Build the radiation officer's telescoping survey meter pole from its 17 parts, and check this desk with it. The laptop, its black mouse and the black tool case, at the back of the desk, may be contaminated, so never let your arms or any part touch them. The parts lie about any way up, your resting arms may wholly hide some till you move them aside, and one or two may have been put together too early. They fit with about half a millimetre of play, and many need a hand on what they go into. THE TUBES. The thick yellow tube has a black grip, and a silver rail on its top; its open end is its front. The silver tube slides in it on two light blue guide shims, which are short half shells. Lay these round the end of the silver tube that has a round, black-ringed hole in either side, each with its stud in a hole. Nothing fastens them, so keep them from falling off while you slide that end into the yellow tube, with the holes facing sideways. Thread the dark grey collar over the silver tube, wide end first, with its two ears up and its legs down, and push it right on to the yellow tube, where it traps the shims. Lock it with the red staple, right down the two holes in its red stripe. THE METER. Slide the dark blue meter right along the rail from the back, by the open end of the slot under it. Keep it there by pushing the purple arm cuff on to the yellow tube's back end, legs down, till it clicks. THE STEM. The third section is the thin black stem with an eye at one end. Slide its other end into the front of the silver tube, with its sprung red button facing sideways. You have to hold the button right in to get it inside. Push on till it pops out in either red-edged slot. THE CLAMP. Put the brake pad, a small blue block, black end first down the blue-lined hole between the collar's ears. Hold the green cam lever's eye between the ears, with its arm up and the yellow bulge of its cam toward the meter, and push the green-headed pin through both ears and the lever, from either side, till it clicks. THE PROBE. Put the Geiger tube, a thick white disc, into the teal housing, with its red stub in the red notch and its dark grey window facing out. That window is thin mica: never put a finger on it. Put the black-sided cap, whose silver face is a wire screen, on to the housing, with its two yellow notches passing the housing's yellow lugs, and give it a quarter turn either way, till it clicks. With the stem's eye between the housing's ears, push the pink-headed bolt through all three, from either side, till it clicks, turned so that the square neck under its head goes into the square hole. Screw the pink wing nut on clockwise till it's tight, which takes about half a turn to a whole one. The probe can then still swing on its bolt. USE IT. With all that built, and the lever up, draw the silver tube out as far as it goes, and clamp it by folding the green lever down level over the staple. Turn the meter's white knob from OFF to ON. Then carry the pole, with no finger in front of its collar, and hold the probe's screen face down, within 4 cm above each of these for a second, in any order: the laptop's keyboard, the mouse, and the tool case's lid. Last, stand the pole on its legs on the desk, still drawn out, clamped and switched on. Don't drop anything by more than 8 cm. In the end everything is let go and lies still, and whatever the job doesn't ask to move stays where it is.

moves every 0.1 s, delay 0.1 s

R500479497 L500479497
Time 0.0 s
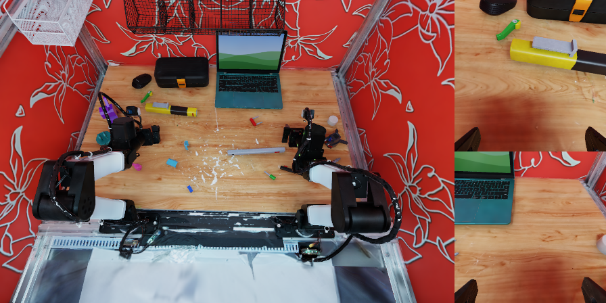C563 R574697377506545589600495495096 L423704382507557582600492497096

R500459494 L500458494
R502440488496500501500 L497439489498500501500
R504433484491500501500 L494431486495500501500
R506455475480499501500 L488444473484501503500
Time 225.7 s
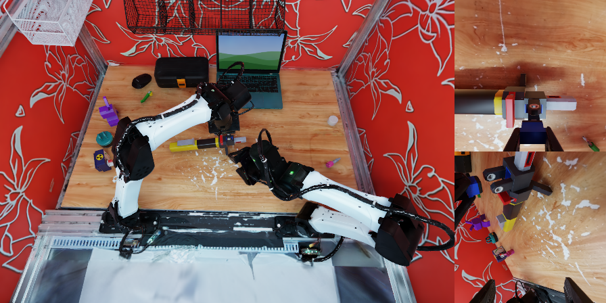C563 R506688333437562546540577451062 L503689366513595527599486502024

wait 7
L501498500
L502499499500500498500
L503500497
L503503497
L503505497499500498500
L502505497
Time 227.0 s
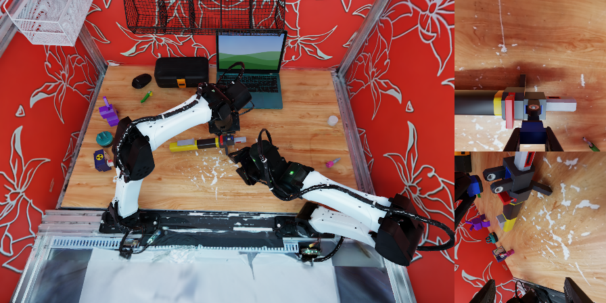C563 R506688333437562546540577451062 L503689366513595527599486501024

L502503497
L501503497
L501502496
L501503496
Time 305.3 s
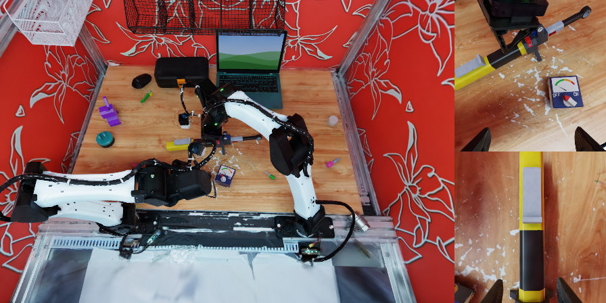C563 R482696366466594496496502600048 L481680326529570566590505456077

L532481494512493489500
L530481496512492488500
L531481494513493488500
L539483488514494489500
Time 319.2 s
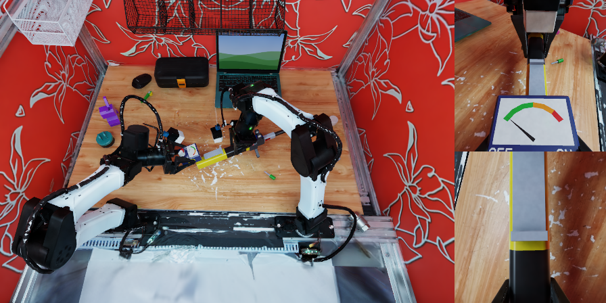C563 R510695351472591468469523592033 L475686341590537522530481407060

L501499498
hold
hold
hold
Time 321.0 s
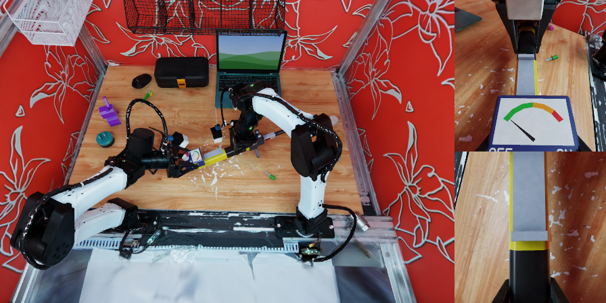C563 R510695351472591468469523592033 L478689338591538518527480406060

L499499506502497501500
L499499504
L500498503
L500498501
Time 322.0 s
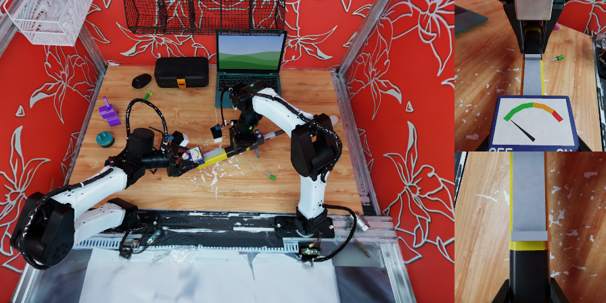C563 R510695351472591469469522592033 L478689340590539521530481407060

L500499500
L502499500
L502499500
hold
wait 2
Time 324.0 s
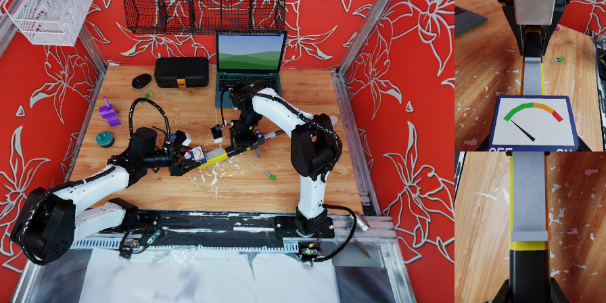C563 R510695352473591469469522592033 L480689340589539521530481407060

L503498502
L502498501
hold
hold
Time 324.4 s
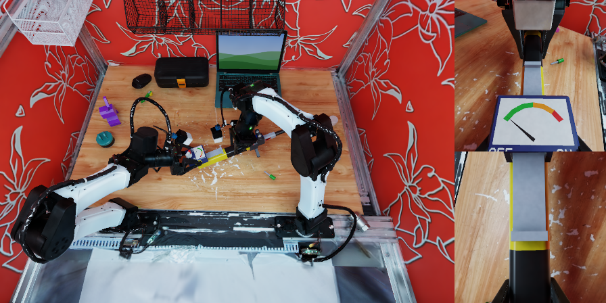C563 R510695351473591469469523592033 L481689341590539521530482406060

L504499502
L507499503500499500500
L509499504
L510500504500501500500
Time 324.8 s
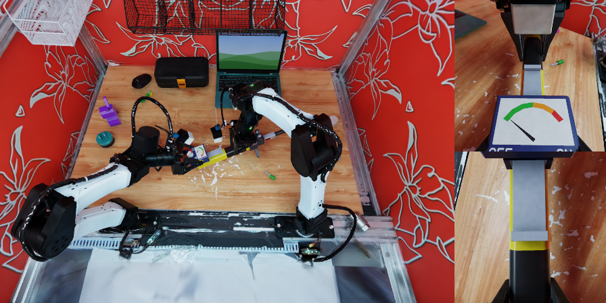C563 R510695351472591468469523592033 L482688341590539521530482406060

L510500505
L511500505500501498500
L511498504
R498499499 L512497504501500497500
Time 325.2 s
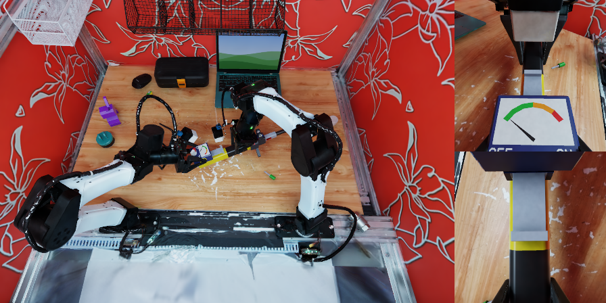C563 R511695352473591469470523593033 L485689343590539521530481406060

R496499498 L513496504501499498500
R494499498 L514495505501498499500
R491499497 L515493506
R489498497500500503490 L516492507501499500500
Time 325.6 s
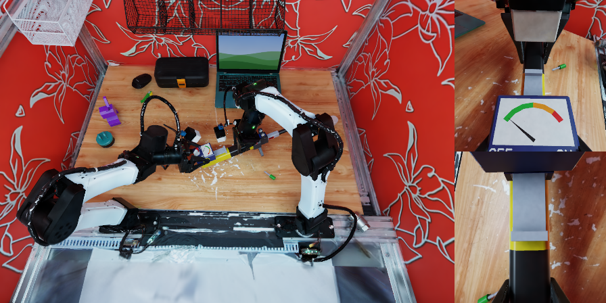C563 R514695352475592469470523593033 L487690343590539521531480407060

R487498496500500504490 L514491507
R484497496499501505490 L514488508503500499500
R482497496499501506490 L514487509504500497500
R481496495499501507490 L514485509504500496500
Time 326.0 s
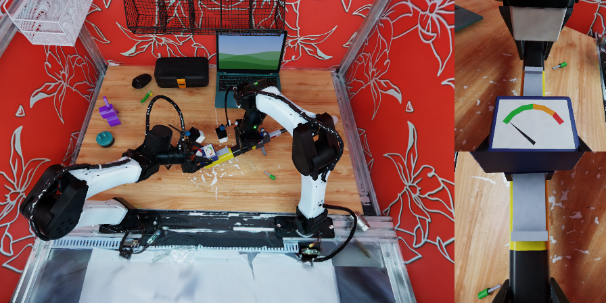C563 R516696353479593469470524592033 L490691343589542520531479407060

R478496495499501508490 L513483509505500496500
R475496494498501509490 L512481509506500495500
R474495493498501510490 L512480509506500495500
R473495493498501510490 L512479510506500495500
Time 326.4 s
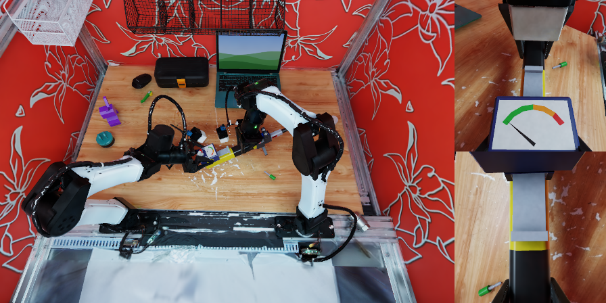C563 R517696353480593470470524593033 L490692343589542519530479407060

R472495493498501510490 L512479510506500495500
R473495492497501510490 L512478509506500494500
R472495492497501510490 L511478509507500494500
R472495492497501510490 L511478509507500494500
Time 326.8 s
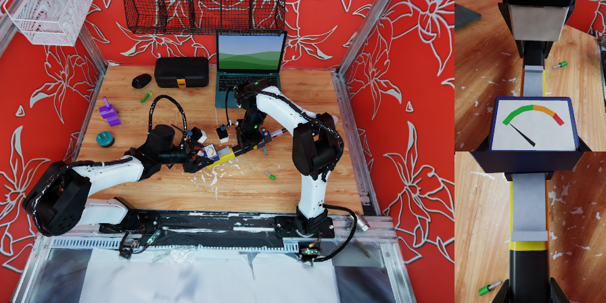C563 R517696353480593470471524593033 L491692343589542519530479407060

R472495492497501510490 L511478509507500494500
R472495492498501511490 L511478509506500494500
R472495492498501511490 L511478509506500494500
R472495492497501510490 L511478509507500494500
R473495491497501510490 L511478509507500494500
R473495491497501510490 L511478509507500494500
R472495492497501510490 L511478509506500494500
R472495492497501510490 L511478509507500494500
R472495492497501510490 L511478509506500494500
R500500500500500500490 L500500500500500500500
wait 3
L501499500501500499508
hold
L502499501501502499500
L504499502501504499500
L505498502502505498500
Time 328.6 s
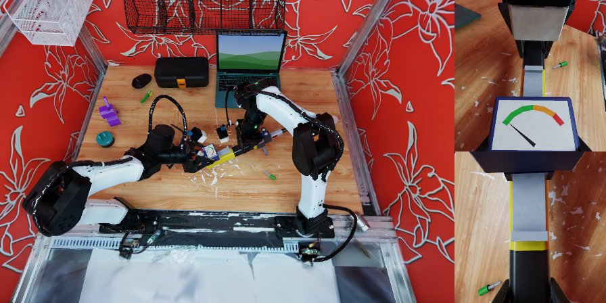C563 R517696353480593470471524593033 L491692343589542519530479407060

R498500499 L506497502503505496500
R496499498 L506495502503503495500
R496499498 L507494502503501494500
R495499497 L508493502502499495500
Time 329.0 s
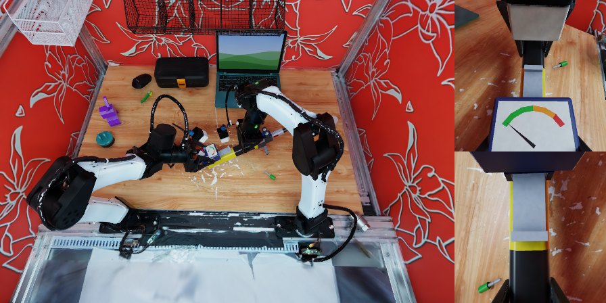C563 R518696354482594471472523593033 L492693344589542518528479406060

R494499497499499503490 L509492502501498497500
R494498497499499503490 L509491503502499498500
R492499497499499504490 L509491504502501498500
R491498498499500504490 L508490505503501498500
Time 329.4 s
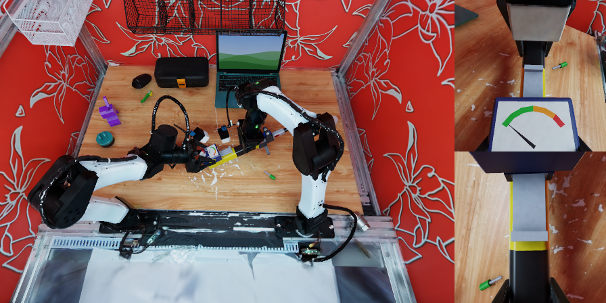C563 R519696353483594470472524593033 L493693344589542518529478407060

R491498498499500504490 L508490505503501498500
R490498498499500504490 L507490504503501498500
R490498497499500504490 L507490504503501498500
R490498498499500505490 L507489504503501497500
R490498498499500504490 L507490504503501497500
R490498498499500504490 L507490504503501498500
R490498498499500504490 L507490504503501498500
R490498498499500505490 L507490504503501497500
R490498498499500505490 L507489504503501497500
R490498498499500505490 L507489504503501497500
R490498498499500505490 L507489504503501497500
R490498498499500505490 L507490504503501497500
R490498498499500505490 L507489504504501496500
R490498498499500504490 L506489504505502495500
R490498498499500505490 L506488504505502494500
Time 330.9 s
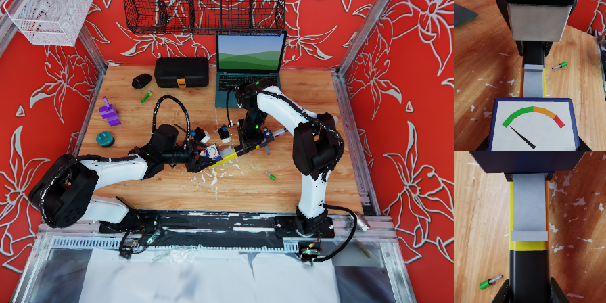C563 R520696354484594471472524593033 L493694344589542518529478407060

R490498497499500505490 L505488504506502493500
R489498497499499505490 L505487503507502492500
R489498497499499505490 L504486503507502491500
R489498497499499505490 L503486502507502491500
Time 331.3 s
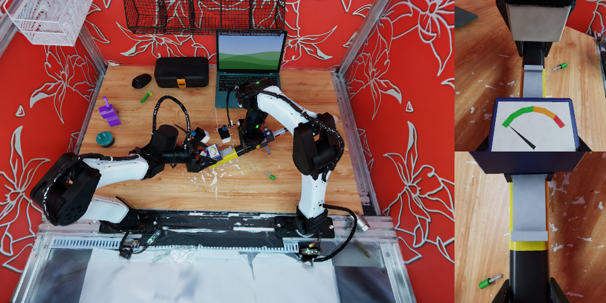C563 R519696354483594471472524593033 L494693344590540518528479406060

R491498497499500504490 L502488501506502492500
L501495499503502497500
R503500500 L501498498501502500500
R503500500 L501498498500502501500
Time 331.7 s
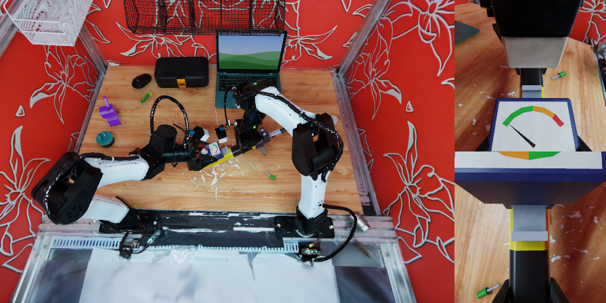C563 R516696353479593470470523593033 L495690345592535519527481406060

R504500500 L501498499500502503500
R504500500 L502498499499502504500
R504500500 L502499499499502505500
R505501500 L501500498500502503500
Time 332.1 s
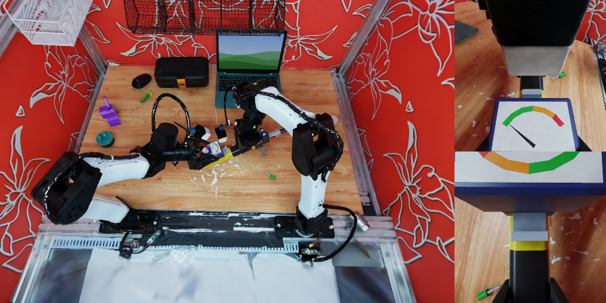C563 R515696353478593470470523593033 L496690346591536518527481406060

R505501500 L500502498501501501500
R506501500500499497490 L499502498501500499500
R505501500 L500502498502500498500
R505501500 L501502499501500499500
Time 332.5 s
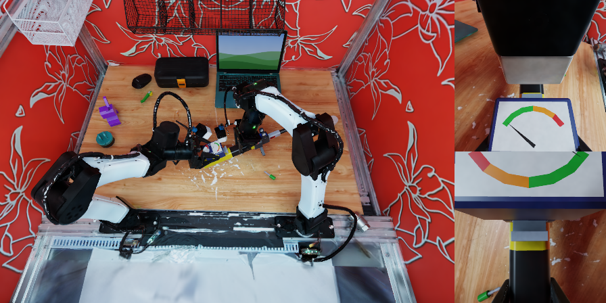C563 R515696353477592469470523593033 L496689346591537518526480406060

R505501500 L502502499501501501500
R504501501 L501501500501501503500
R503501501 L502501501500501504500
R503501501 L501501501500501503500
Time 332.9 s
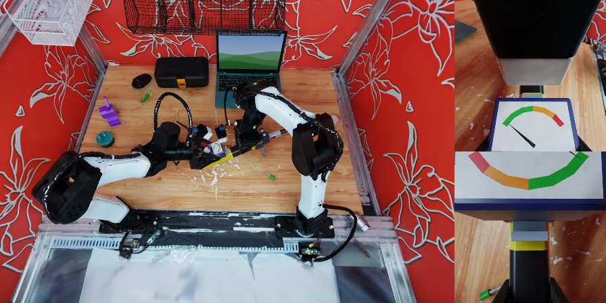C563 R515696352478593469471524592033 L497689346591537518526480406060

R502501501
R502502501
R502502501
R502502501
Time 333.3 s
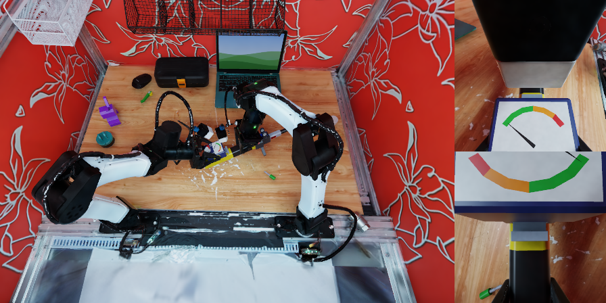C563 R516695352478593469470524592033 L497689346591538517526480406060

R501502501
R501502500
R502502500
R502502500
